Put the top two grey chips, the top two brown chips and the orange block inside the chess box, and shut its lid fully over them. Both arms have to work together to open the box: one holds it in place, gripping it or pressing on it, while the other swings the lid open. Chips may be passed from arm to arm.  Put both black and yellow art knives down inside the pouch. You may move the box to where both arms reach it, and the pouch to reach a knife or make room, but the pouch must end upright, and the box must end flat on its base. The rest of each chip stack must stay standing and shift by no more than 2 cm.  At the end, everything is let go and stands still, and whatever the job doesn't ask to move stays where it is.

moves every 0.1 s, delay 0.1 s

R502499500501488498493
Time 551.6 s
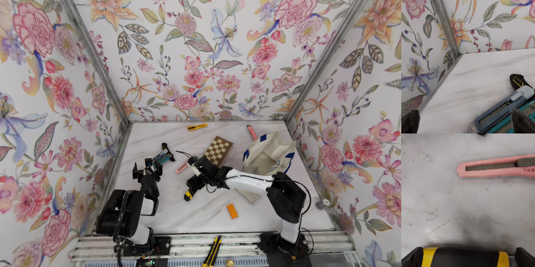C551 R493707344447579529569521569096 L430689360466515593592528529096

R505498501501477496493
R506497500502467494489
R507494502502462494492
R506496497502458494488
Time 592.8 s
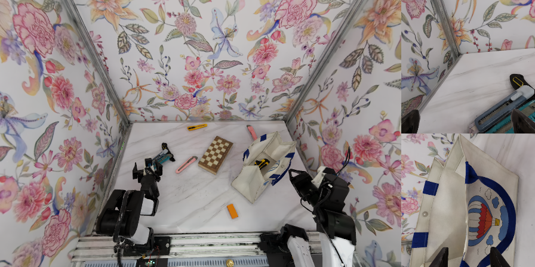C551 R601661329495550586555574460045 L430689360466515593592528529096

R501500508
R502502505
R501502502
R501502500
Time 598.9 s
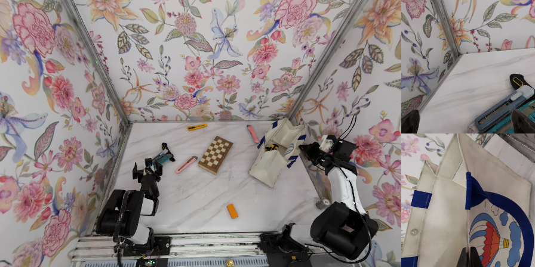C551 R629668372481552583560573468005 L430689360466515593592528529096

R515489531504492500496
R513489530503492501496
R510489527503493501496
R508491524503493501496
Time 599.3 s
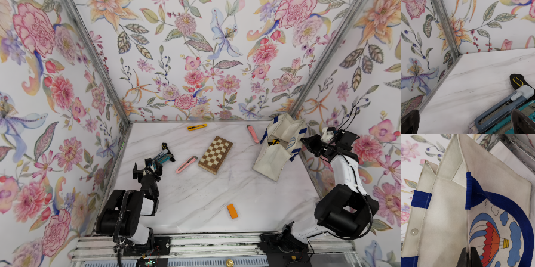C551 R634668382478553582562572471005 L430689360466515593592528529096

R505492519503493502496
R504492518503494502496
R502492515503494502496
R500493512503495503496
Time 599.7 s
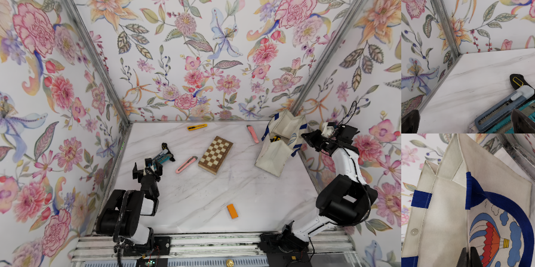C551 R637668388476552582564572473005 L430689360466515593592528529096

R500493511503495503496
R499494511503495503496
R499494511503495502496
R499495511502495502496
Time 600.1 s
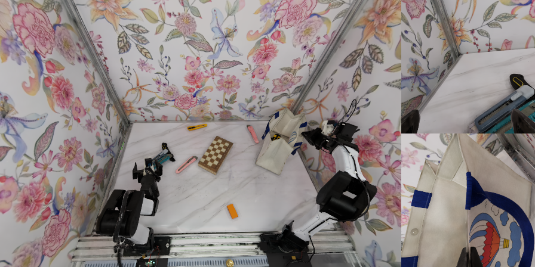C551 R639668391474552582564573474005 L430689360466515593592528529096

R499495511502495502496
R498495509502495502496
R496495506502496502496
R495495503502496502496
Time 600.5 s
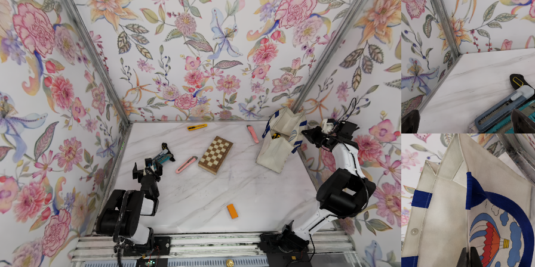C551 R639668394473552581564573475005 L430689360466515593592528529096

R495495503502496502496
R495495503502496502496
R496495503502496502496
R495495502502496502496
R495495501502497502496
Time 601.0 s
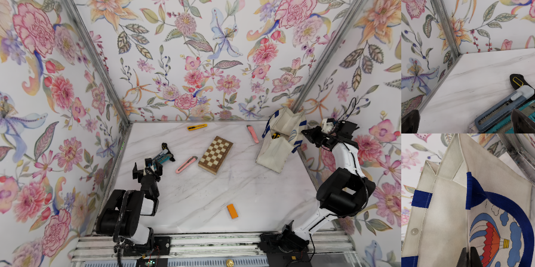C551 R639668394472551581564573476005 L430689360466515593592528529096

R496495500501498502496
R497495500
R498495501
R499495501
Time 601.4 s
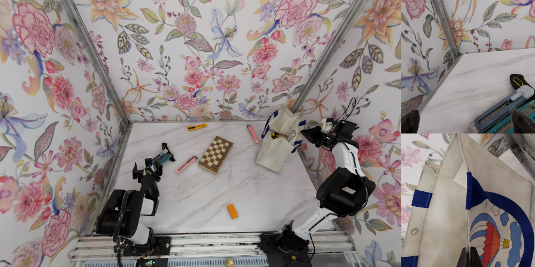C551 R638668394470551581563574477005 L430689360466515593592528529096

R500495501
R501496502
R501496502
R501496501
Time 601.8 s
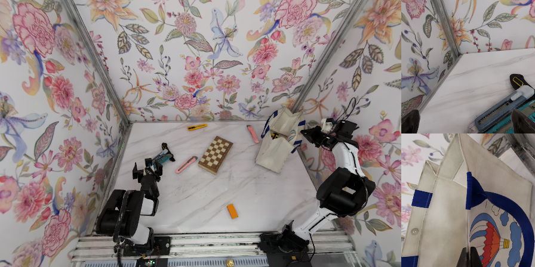C551 R638668394469551580563574477005 L430689360466515593592528529096

R501497501
R501498501
R500498501
R500498501
R501498501
R501498501
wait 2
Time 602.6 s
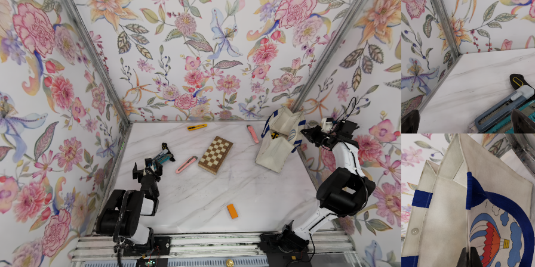C551 R638667394470550581563574478005 L430689360466515593592528529096

hold
hold
hold
hold
R500499500501500500538
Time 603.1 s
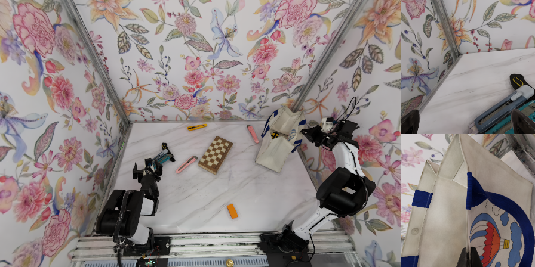C551 R638667394470550581563574478005 L430689360466515593592528529096

R500500500500500500538
R501502499499500499526
R502510496496502499500
R502514494495502499500
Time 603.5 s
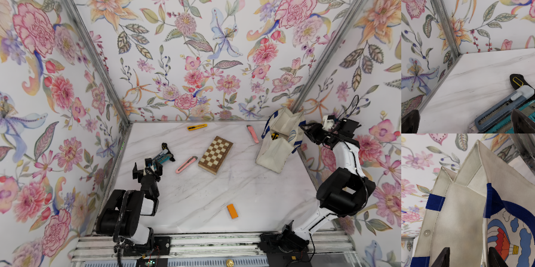C551 R638664396468546583563575483042 L430689360466515593592528529096

R502513495495502499500
R501513495495502500500
R501512495495502500500
R500511495496501500500
